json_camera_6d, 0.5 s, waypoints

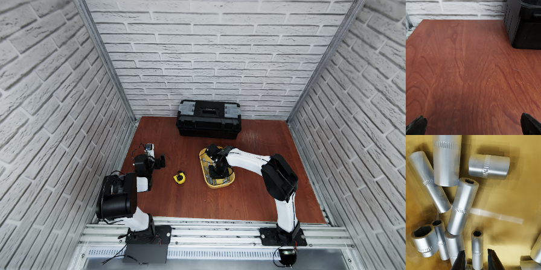R 70 239 913, -16 64 75, 98 -1 22, 22. L -276 117 942, 1 -44 90, 100 1 -1, 93. Camera 891, 1 -63 -78
{"right": {"position": [0.070, 0.239, 0.913], "rotation": [-0.145, -0.771, 0.620, 0.976, -0.008, 0.218], "gripper": 0.022}, "left": {"position": [-0.276, 0.117, 0.942], "rotation": [0.004, -0.898, -0.440, 1.000, 0.010, -0.011], "gripper": 0.093}}

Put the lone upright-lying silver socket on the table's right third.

{"right": {"position": [0.070, 0.252, 0.924], "rotation": [-0.152, -0.762, 0.629, 0.973, -0.004, 0.230], "gripper": 0.021}, "left": {"position": [-0.276, 0.117, 0.942], "rotation": [0.004, -0.898, -0.440, 1.000, 0.010, -0.011], "gripper": 0.093}}
